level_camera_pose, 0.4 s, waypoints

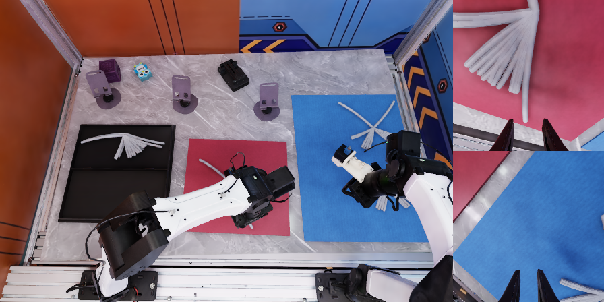R 309 777 223, -27 95 16, 74 10 67, 18. L 41 815 162, 2 100 -2, 89 -1 45, 31. Camera 863, -2 92 40, 100 2 0
R577694306473595516574510567018 L510704291502600498589499545031

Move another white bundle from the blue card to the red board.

R590696304475596511572511568024 L510703291501600500589499546032
